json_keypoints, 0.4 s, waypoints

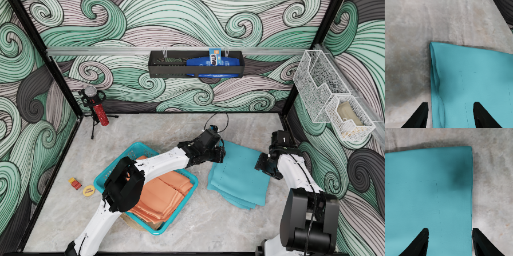R 334 -360 98, 36 -4 -93, -44 -89 -13, 56. L 423 -171 87, 52 -49 -70, -39 -87 31, 56. Camera -125 -63 890, 65 0 -76, 0 -100 0
{"right": {"points": [290.8, -355.0, 209.9, 350.5, -326.6, 102.8, 317.3, -393.9, 93.3]}, "left": {"points": [361.0, -112.1, 170.8, 408.5, -203.5, 98.4, 438.1, -138.0, 74.8]}}

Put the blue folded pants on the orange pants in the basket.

{"right": {"points": [292.1, -378.7, 172.4, 349.3, -346.2, 65.1, 318.3, -414.7, 54.7]}, "left": {"points": [363.1, -125.6, 128.1, 410.9, -216.1, 54.8, 439.7, -149.9, 31.2]}}
